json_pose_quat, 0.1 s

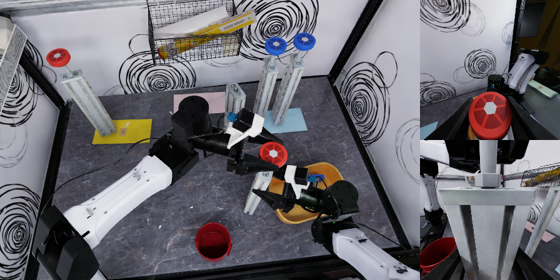R 258 -121 229, 35 94 3, 94 -35 0, 61. L 256 -125 381, -29 -96 0, -96 29 -1, 58. Camera 15 4 865, 50 1 -87, -1 -100 -1
{"right": {"position": [0.258, -0.121, 0.229], "rotation": [0.410, -0.572, -0.396, -0.590], "gripper": 0.061}, "left": {"position": [0.256, -0.125, 0.381], "rotation": [0.566, 0.417, -0.571, 0.425], "gripper": 0.058}}

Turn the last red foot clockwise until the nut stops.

{"right": {"position": [0.254, -0.119, 0.229], "rotation": [0.415, -0.564, -0.405, -0.588], "gripper": 0.039}, "left": {"position": [0.256, -0.124, 0.383], "rotation": [0.564, 0.419, -0.569, 0.426], "gripper": 0.039}}
